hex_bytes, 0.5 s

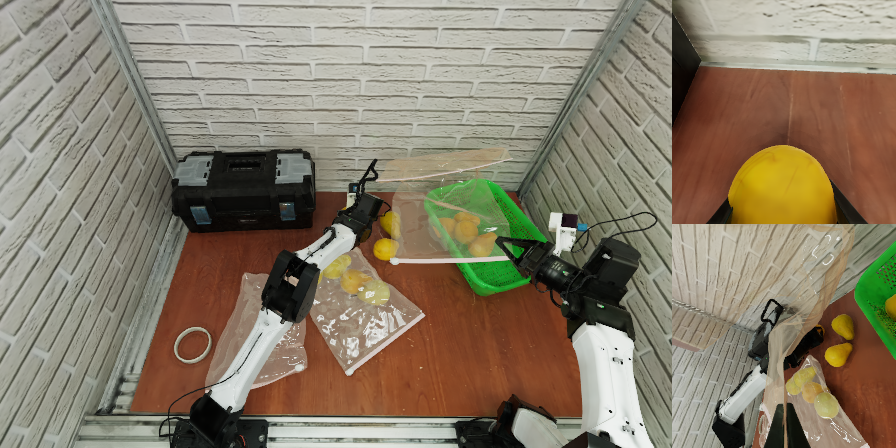R 350 591 430, -61 18 77, 49 85 18, 1. L 54 862 729, -10 61 79, 99 4 10, 51. Camera 895, 1 78 63, 100 -1 0

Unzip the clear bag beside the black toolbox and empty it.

800800800800800800FFF74A81A8567F97FE80724D
